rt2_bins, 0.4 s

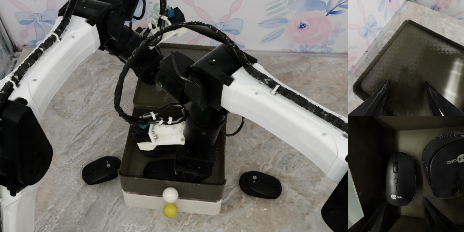R 230 0 178, -13 17 -98, 99 -6 -14, 68. L 456 59 223, 29 -57 -77, -88 -47 2, 70. Camera -111 11 778, 61 3 -79, 4 -100 -1

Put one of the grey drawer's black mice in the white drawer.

0 133 137 123 147 115 131 68 128 128 128 128 128 128 61
